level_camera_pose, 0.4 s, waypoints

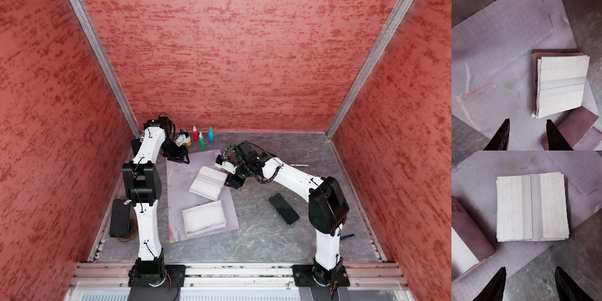R 24 775 470, -50 85 19, 39 3 92, 49. L -187 774 565, 39 92 3, 87 -36 -35, 40. Camera 891, 1 77 63, 100 -1 0
R506694367450585519539503592049 L453693391539592503587464465040

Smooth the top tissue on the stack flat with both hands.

R506685368444580523539500592050 L453693391539592504587465465040
